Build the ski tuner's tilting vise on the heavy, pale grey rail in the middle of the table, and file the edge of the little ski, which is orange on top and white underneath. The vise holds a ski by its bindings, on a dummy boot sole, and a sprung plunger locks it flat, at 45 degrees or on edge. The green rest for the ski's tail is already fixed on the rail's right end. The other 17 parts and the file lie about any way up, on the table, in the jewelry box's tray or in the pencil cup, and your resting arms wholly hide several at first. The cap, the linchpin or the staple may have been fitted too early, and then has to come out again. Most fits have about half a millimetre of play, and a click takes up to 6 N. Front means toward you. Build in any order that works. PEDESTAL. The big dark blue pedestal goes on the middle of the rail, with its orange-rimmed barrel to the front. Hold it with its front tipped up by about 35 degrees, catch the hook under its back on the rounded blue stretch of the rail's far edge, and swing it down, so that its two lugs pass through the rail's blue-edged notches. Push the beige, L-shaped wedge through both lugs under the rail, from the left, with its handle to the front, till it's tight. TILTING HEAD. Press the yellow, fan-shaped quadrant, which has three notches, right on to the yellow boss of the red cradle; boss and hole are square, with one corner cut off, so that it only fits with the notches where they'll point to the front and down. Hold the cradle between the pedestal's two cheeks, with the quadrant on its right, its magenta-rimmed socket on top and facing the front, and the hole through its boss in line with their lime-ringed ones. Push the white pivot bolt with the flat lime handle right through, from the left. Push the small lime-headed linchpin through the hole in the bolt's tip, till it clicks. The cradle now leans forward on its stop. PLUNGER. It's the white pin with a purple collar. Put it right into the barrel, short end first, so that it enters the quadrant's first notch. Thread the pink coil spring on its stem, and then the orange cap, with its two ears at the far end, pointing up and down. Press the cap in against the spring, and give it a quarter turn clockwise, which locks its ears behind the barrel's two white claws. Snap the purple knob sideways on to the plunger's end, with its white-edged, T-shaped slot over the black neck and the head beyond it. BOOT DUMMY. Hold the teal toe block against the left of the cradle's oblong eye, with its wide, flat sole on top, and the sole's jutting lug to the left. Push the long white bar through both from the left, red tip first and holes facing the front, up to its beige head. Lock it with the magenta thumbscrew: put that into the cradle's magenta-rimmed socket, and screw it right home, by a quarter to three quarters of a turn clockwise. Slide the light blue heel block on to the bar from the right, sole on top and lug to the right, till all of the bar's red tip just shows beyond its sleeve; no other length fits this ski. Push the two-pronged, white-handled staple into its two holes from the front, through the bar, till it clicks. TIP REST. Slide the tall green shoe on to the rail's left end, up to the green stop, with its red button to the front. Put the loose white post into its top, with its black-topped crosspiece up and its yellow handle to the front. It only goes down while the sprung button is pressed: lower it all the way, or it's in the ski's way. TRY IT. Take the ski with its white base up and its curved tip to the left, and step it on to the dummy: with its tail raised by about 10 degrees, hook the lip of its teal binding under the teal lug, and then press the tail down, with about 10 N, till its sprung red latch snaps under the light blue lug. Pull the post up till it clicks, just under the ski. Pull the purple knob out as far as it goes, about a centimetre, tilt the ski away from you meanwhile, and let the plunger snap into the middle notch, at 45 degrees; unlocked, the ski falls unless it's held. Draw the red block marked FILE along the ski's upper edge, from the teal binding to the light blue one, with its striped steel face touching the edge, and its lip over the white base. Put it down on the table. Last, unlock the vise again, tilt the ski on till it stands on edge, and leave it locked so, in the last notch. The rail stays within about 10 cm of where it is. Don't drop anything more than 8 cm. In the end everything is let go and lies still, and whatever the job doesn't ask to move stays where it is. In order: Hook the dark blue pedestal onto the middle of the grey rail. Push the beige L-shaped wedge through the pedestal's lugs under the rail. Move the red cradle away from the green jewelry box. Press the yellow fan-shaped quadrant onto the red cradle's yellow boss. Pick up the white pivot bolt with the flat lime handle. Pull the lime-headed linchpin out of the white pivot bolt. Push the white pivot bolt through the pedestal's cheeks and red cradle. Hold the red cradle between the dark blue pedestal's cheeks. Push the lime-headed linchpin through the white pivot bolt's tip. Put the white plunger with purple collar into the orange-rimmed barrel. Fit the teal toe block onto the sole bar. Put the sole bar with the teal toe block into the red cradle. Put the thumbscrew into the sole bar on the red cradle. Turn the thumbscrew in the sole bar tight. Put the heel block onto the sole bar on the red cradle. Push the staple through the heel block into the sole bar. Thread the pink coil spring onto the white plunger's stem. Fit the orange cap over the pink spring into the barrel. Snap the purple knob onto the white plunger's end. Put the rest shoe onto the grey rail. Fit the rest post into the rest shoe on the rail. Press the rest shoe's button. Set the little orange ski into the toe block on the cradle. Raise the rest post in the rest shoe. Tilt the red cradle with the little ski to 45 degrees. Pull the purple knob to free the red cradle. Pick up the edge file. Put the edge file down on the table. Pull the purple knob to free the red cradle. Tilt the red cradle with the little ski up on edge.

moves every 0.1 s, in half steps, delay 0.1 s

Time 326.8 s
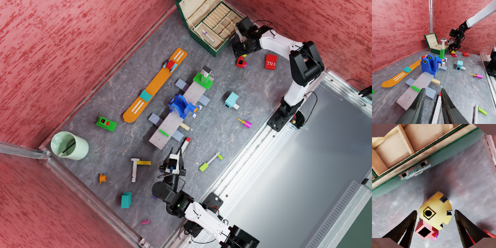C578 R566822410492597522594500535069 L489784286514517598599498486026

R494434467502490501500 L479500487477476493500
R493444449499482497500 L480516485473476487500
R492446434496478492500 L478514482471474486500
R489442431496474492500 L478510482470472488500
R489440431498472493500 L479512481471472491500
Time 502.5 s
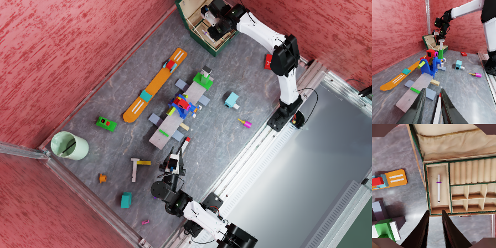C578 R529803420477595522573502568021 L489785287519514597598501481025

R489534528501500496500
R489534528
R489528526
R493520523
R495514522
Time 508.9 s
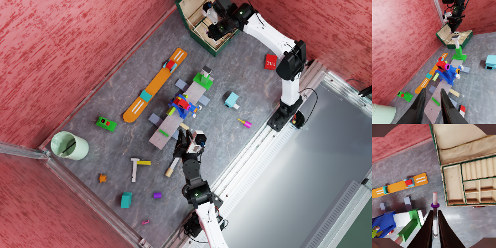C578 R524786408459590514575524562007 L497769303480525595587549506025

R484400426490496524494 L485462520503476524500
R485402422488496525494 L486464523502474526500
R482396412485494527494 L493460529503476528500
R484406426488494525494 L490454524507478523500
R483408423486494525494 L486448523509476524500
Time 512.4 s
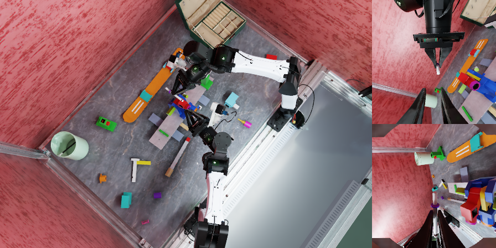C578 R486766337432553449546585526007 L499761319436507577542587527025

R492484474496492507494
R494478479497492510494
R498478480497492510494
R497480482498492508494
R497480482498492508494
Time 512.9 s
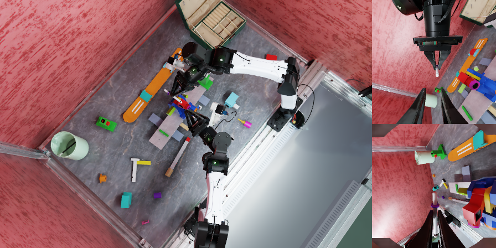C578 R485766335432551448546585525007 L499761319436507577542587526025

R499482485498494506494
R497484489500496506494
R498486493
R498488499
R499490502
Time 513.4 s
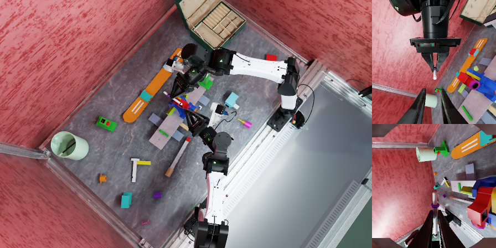C578 R484765333432550446543587525007 L499761319436507577542587526025

R499492502
R499492502
R501492503
R502494501
R502496501
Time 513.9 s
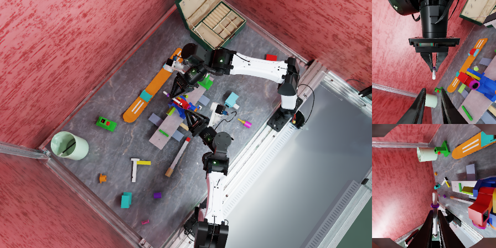C578 R484765333432549446543587525007 L499761319436507577542587526025

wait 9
L489502513502502501500
L480502523502504501500
L478502531
L476496528
L484490524506506502500
L487488521506506502500
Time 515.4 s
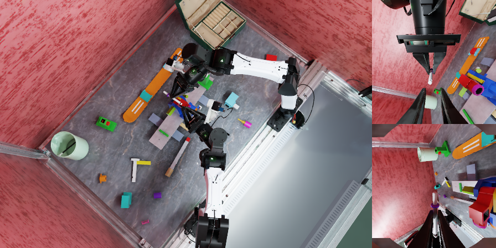C578 R485764333432549446542587525007 L495763323437509577542587525025

L491490514506504502500
R499504502 L491490514
L489492515
L486490517
L486490517
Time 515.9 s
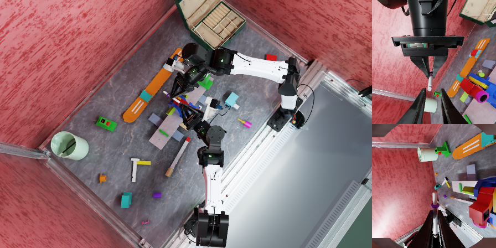C578 R485764333432549446542587525007 L494763326437508578542587525025

L491490510
L494492506
L495492503
L495492503
L495494503
L493494502
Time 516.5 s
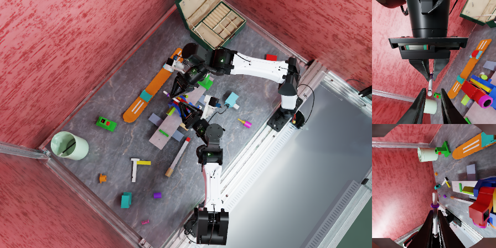C578 R485764333432549446542587525007 L493763327438508578542587525025

L495494503
hold
hold
hold
L500502500498500499475
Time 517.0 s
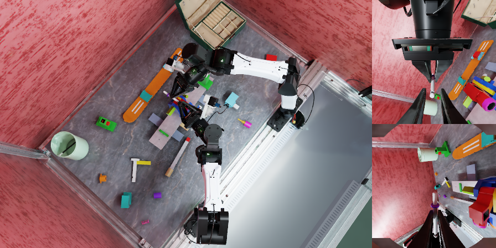C578 R485764333432549446542587526007 L493762327438506578542587526025

L498502499498500499475
L498502499498500499491
L500502500498500499494
L501502498498500499494
L501502498498500499494
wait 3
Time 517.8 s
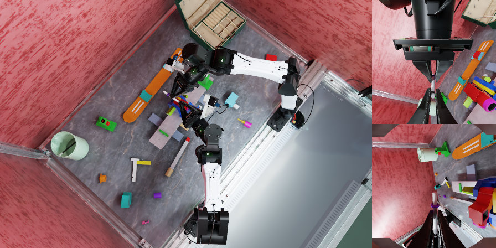C578 R485764333432549446542587526007 L493762327438506578542587526007

hold
hold
hold
R500502500500500500516
R500502500500500500516
R500502500500500500513
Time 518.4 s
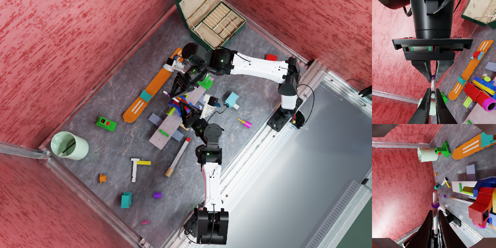C578 R484764333432549446542587526021 L493763327438508578542587524007

L500496500
L500492500
L500492500
L500492500
L500492500
L500492500
L500494500
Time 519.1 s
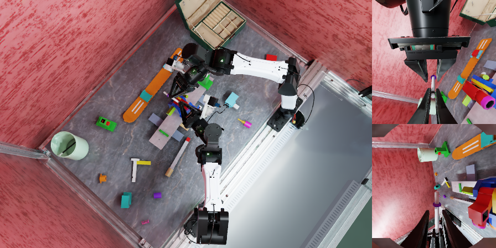C578 R484764333432549446542587526022 L493762327438508578542587525007

hold
hold
hold
hold
hold
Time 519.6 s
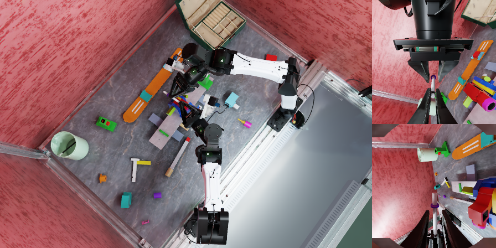C578 R484764333432549446542587526022 L493762327438507578542587526007

hold
R518488516 L520502477491500510494
R534476530 L540502454481502519494
R542470532503500499500 L545504445478502522494
R558464536511498497500 L551524447472500529494
R569460528520496498500 L549548453466496533494
R564460516521494499500 L543562464462494532494
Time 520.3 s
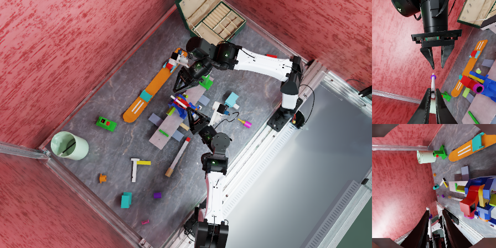C578 R491762339432552448544585528022 L503761319441505581533592519007

R566460517528492498500 L543564465466492533493
R569468520535492497500 L543558465471492533494
R569476522535494495500 L545562466472492533493
R570486523538494493500 L543564472472492533493
R570488523538494493500 L542570476474492534494
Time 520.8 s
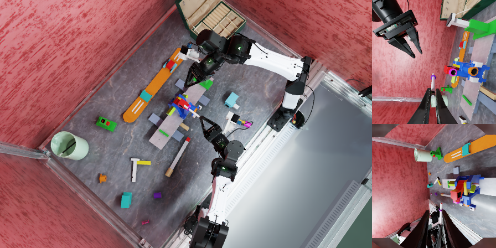C578 R501757342435561455543579544022 L514771314442508581517599503007

R570488525538494493500 L545576477474492534494
R569492527538496493500 L546580481476492534494
R569496527540496494500 L543576484479492533494
R570500525540494494500 L540576488481492532493
R555506520530496493500 L523554488486492525494
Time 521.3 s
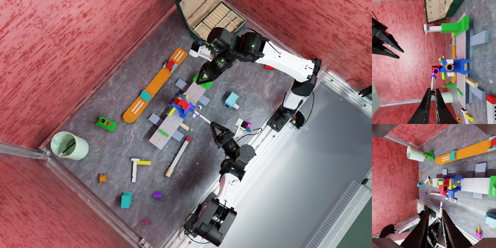C578 R512754346437570467541566562022 L526787312441508580497599488007

R563522525533496490500 L518552495489492522493
R572536532540496488500 L516556503489492520494
R585548536547494486500 L518558504489494520493
R589546537552494489500 L516550503491496516493
R565534532542494493500 L509522499497496510493
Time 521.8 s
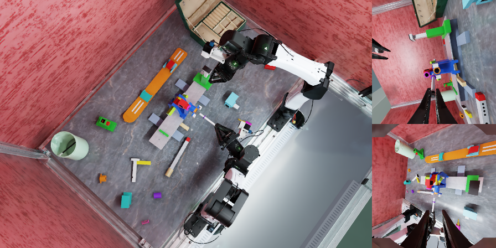C578 R526760349442579481541549577022 L530797313439507579487597482007

R559538534542494493500 L499512502498494508493
R551544537542494495500 L490514505496494507493
R550548535538496493500 L489518507495494509493
R552548536539496496500 L492516506493496508493
R547544536540496498500 L494514504494496506493
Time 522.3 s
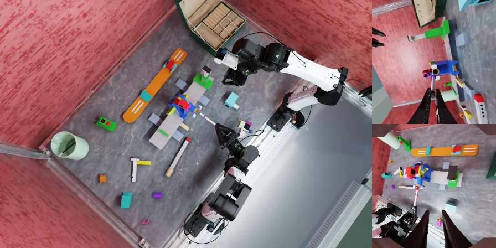C578 R537770352446584495538530587022 L530798313439505579486597483007

R545546536539496498500 L497510503494498506493
R528528530530498499500 L499510502494498504493
R520520530525500500500 L499510502494498504493
R517520526523500499500 L499510502494498504493
R522526524522500497500 L499510502494498504493
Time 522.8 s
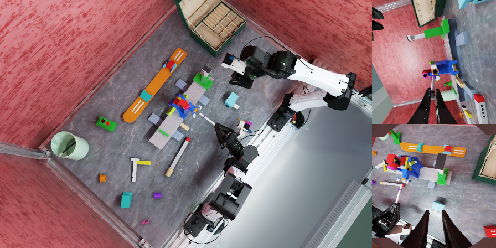C578 R545778356446584508536514592022 L529798314438505579486597483007

R522522522520500496500 L497512501494498506493
R517516520518500497500 L496510499494498506493
R513514519515502499500 L496506499496498505493
R513512517513502498500
R514512515511502497500
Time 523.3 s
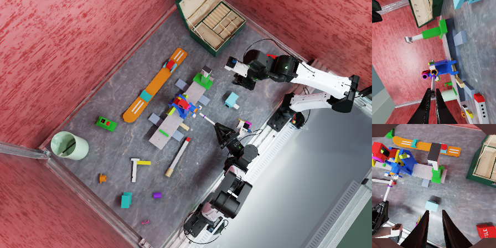C578 R548782357447584514535506594022 L529800314438505578483596480007

R512512514511502497500
R512510514511502497500
R508506513509502499500
R505502510507502498500
R503500509
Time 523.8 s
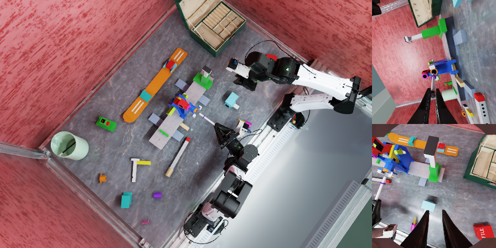C578 R550783358447583517534502594022 L529799314438505578483596480007

R503502509
R504502508
R504502508
R504502506
R503502505
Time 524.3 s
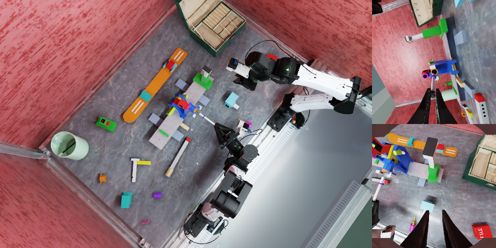C578 R550783359447583519534501594022 L529799314438505578483597481007

R503502503
hold
hold
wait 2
L492502506
L483502513
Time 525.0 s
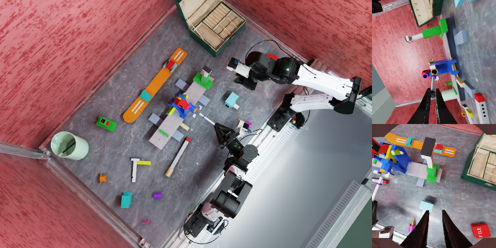C578 R550783360448583520535500594022 L529799314437505578483597480007

L480504517
L486502518
L492500518503506499493
L500496515503506499493
L494498517503506499493
